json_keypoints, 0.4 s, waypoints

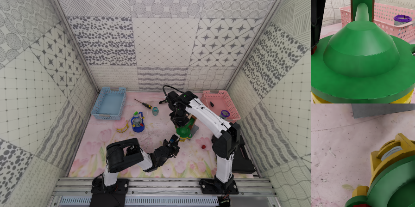R 296 -77 181, 1 0 -100, -76 -65 -1, 23. L 236 -86 121, 75 -66 -10, -66 -75 -1, 4. Camera -112 59 886, 63 0 -77, 1 -100 1
{"right": {"points": [294.7, -77.1, 301.1, 312.1, -63.0, 181.3, 279.8, -90.9, 180.9]}, "left": {"points": [145.6, -7.2, 133.0, 227.6, -94.9, 121.4, 243.4, -76.8, 121.5]}}

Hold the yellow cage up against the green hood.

{"right": {"points": [295.6, -78.1, 301.0, 313.5, -69.3, 181.3, 279.5, -84.5, 180.8]}, "left": {"points": [145.5, -7.1, 132.8, 228.8, -93.3, 121.2, 242.0, -78.3, 121.3]}}
